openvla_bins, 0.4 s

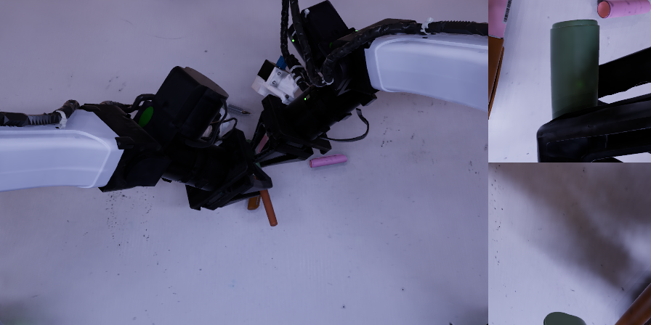R 19 -7 727, -64 52 57, 73 18 66, 16. L 19 31 702, 66 26 71, 71 -52 -48, 14. Camera 695, 0 -53 -85

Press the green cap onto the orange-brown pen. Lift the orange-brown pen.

129 129 128 128 128 127 0 126 127 129 129 126 126 90
